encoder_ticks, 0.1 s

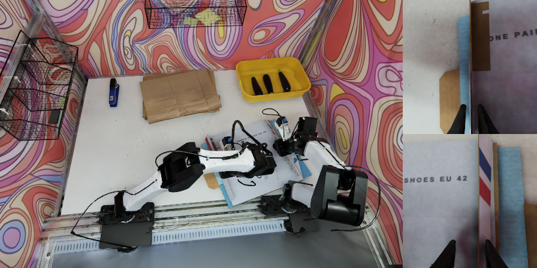R joints -14 64 25 -25 -17 -27, 240 -316 46, 47 17 -86, 29 -96 -3, 35. L joints -80 138 113 -85 -29 -95, 155 -64 52, 41 37 -83, 26 -92 -28, 13. Camera -189 39 918, 50 -3 -87, -6 -100 0
1885,2780,2330,1768,1860,1743,35,1143,3613,3339,1087,1723,966,13

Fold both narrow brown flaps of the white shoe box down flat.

1892,2785,2301,1763,1859,1758,36,1142,3614,3340,1098,1724,966,36
